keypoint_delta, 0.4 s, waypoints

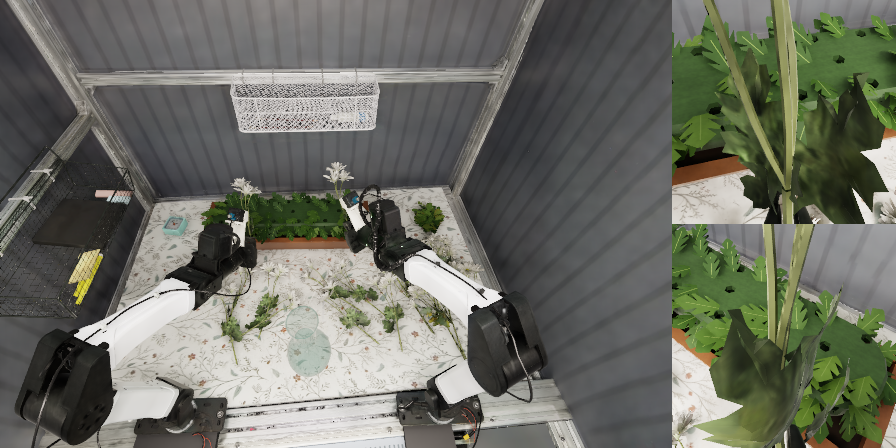R 44 668 535, -49 49 72, 80 -8 59, 5. L -221 701 501, 21 52 83, 98 -6 -21, 5. Camera 880, 1 78 63, 100 -2 0

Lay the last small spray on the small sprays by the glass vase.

R533511464508539467498540465 L498515455479545470487545465
